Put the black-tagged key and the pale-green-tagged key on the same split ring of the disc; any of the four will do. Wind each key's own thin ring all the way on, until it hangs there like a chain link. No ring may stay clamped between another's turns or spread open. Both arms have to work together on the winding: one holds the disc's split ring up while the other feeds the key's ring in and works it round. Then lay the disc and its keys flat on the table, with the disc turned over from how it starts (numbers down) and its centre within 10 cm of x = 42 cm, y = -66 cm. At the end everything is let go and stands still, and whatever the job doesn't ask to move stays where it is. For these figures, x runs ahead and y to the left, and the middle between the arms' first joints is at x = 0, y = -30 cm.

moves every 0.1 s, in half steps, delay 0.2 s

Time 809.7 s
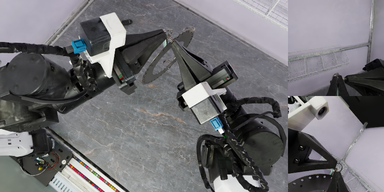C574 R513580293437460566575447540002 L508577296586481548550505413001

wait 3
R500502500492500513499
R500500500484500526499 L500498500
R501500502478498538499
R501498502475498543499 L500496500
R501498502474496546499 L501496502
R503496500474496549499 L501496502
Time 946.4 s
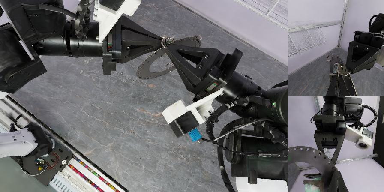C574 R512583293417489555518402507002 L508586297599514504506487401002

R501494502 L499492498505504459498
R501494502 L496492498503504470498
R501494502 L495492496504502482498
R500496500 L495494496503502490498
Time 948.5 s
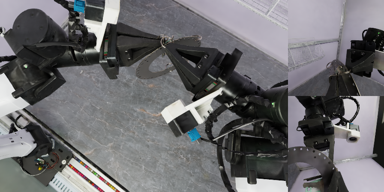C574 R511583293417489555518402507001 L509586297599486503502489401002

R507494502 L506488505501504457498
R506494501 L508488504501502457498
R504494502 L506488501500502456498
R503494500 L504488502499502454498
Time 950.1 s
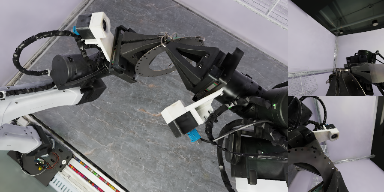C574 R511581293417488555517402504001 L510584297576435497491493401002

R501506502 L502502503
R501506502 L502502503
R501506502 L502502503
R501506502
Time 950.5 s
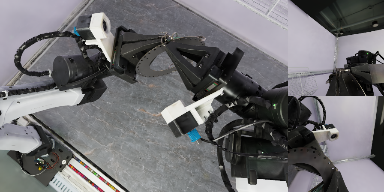C574 R511581293418488555517402504001 L510584297575434498491493401002

R501504502
R500504500
R500504500
L500500503500500500514
L501500502500500500508
L500500503500500500505
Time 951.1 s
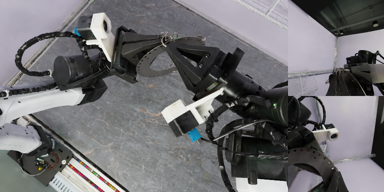C574 R512582293418488556518402505001 L510584297575434498491493401002

R493504498
R493504498 L502502503
R493502498 L502502503
R493502498 L504502502
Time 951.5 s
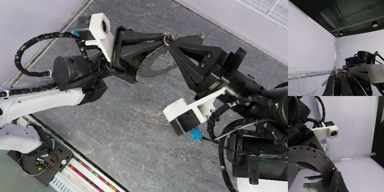C574 R513582293419488557518402506001 L510584297574433498491493401010

R493502498 L500506503
R496502498 L497510502
R497502500 L492512503
R496502498 L490516500
R496502498 L487514499499500516500
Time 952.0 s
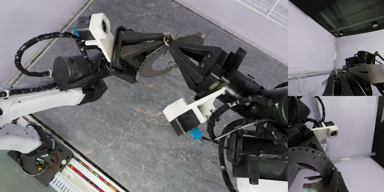C574 R513582293419488557518402506001 L510584297574433498491493401010

L486506498500500527500
L484498495500500537500
L490500493499502546500
L500514497496502552500
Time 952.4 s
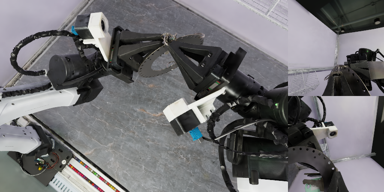C574 R513582293418488557518402506001 L509585298578437499492492401010

L510524503495502558500
L511522505495500558500
L507520502497500557500
L503520498497500557500
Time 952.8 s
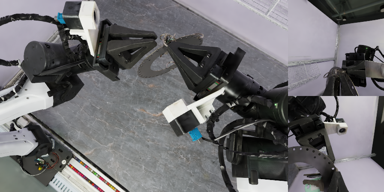C574 R512582293418488556518402505001 L505582297589455499494490401010

L502522499497502557500
L499522496498502558500
L496522495497502557500
L492524493497502557500
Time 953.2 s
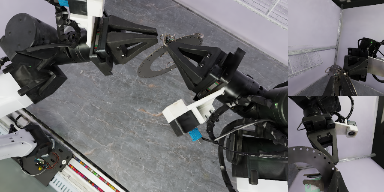C574 R512582293418488556518402505001 L506581298597477500497487401010

L490526493497502557500
L492532496495502558500
L495538496494502559500
L492538493494502559500
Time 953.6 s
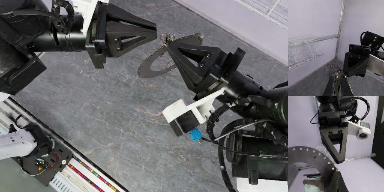C574 R512582293418488556518402505001 L505578298600499501501487401010

L489536491494502559500
L486536488496502545500
L485540483495504531500
L484540482497504520500
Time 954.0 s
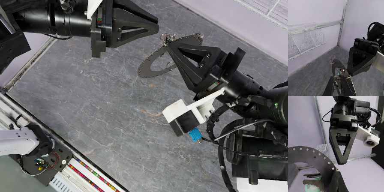C574 R512582293418488556518402505002 L506577300597523502505486401010

L489524485498504511500
L493512488502504506500
L495506489
L497500490
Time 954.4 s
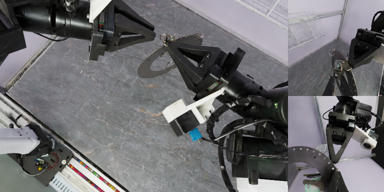C574 R512582293418488556518402505002 L504582299595533501507484401010

L497496492
L498494494
L498494497
L498492497
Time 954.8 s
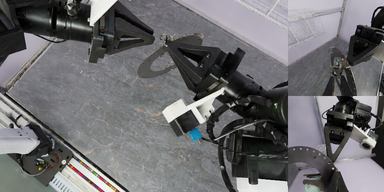C574 R512582293418488556518402506002 L504583298594535500506485401010

L498492497
L499492496
L499492496
L498492497
L498492497
L499494498
L499496498
hold
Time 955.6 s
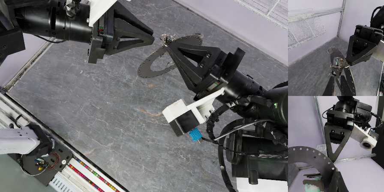C574 R512582293418488556518402506002 L504583297594534500506486401010

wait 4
L504500502503500498500
L507502502506502498500
L508502501509504499500
L511508502510504500500
L513510501512506499500
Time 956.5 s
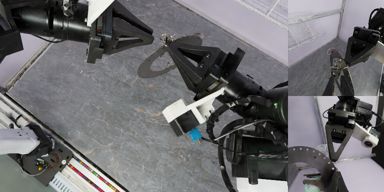C574 R512582293418488556518402506002 L504582297594533500505487401010

L514512502512506499500
L515516504512506499500
L515518504513506501500
L512516503508506501500
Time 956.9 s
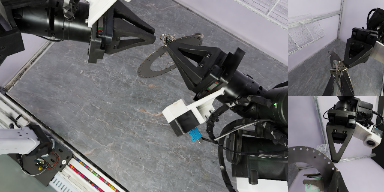C574 R512582293418488556518402506002 L505581297595531500503492400010

L510514503506504501500
L508516504
L508516504
L508518504
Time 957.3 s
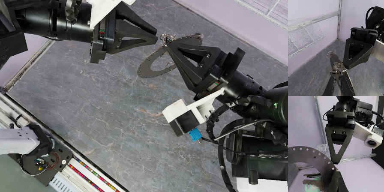C574 R512582293418488556518402506002 L505581297595530499501495400010

L505514504
L505510504
L504506502
L504506502
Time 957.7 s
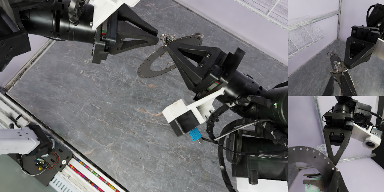C574 R512582293418488556518402506002 L506582297595531499500496400010

L503506500
L503504500
hold
hold
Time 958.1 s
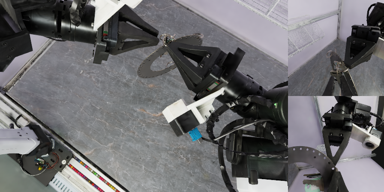C574 R512582293418488556518402506002 L506583297595531499500496400010

hold
L502502503
L504502502
L505502504
L506502501
L505500504
L507500502
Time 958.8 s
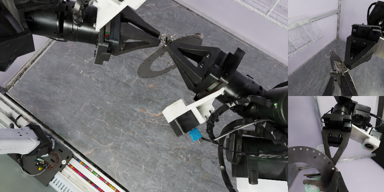C574 R512582293418488556518402506002 L507583297595532498499496400010

L506502505
L506502505
L504502505
L502502506
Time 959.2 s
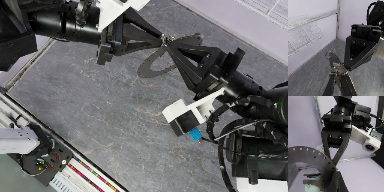C574 R512582293418488556518402506002 L508584297595531497498496400010

L501502504
L501502504
L501504504
L501502504
L501502504
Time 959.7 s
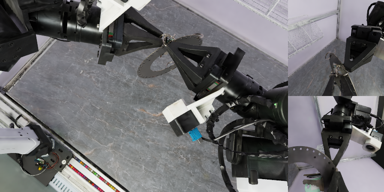C574 R512582293418488556518402506002 L508583297595531498499496400010

hold
hold
hold
L499500498
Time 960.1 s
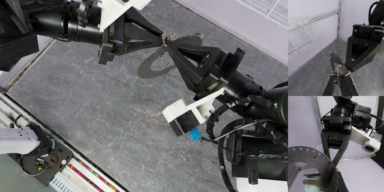C574 R512582293418488556518402506002 L508584297595531499500496400010

hold
L499500498500500500490
L499500498500500500490
hold
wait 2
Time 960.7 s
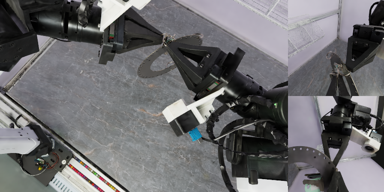C574 R512582293418488556518402506002 L508584297595531499500496400002

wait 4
L499500498500500490498
L499500498499498478498
L499498498499498468498
R502494499 L499490498498500464498
R504488499 L500486500497502462498
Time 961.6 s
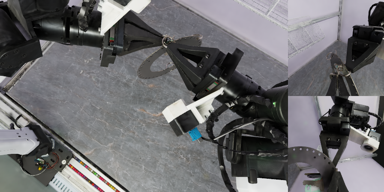C574 R512583293418489555518402507002 L508585297597526500501496400002

R504488499 L502484499497502462498
R504488499 L502484496499504461498
R504488499 L502484496499504461498
R504488499 L502484499499504461498
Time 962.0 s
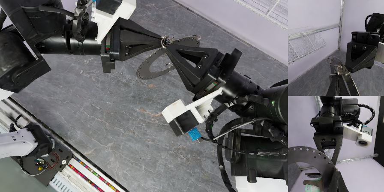C574 R512584293417490555518402508002 L508586297600509502502495400002

R502488499 L500484497499502461498
R500490497 L499484498499502471498
R500490497 L497484500501502482498
R500490497 L498484497500502490498
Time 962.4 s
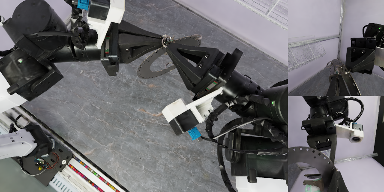C574 R512583293418489556518402507002 L509586298600490502501494400002

R500494497 L498488497
L499492498
L499496498
L499496498
